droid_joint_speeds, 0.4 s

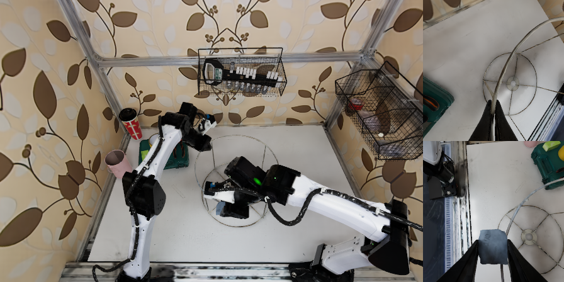R joints 53 82 76 -53 -13 -20, 180 3 220, 12 54 -84, 98 -21 0, 43. L joints -24 132 137 -73 24 15, 454 34 197, 16 -52 -84, -71 -65 26, 4. Camera -107 42 879, 66 -3 -75, -9 -100 -4

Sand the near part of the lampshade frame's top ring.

[0.00, 0.00, 0.01, -0.01, -0.02, -0.01, 1.00, 0.00, 0.00, 0.00, 0.00, 0.00, 0.00, 1.00]
